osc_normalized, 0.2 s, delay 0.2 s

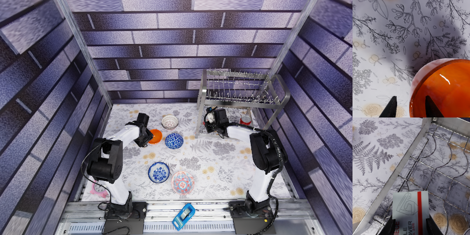R 472 -154 83, 65 24 -72, 36 -93 1, 32. L 364 241 60, 29 -4 -96, 66 -72 22, 37. Camera -130 56 884, 64 0 -77, -1 -100 -1

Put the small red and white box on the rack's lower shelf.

[0.000, -0.008, 0.003, 0.000, 0.000, 0.000, 0.37, 0.000, 0.000, 0.000, 0.000, 0.000, 0.000, 0.19]
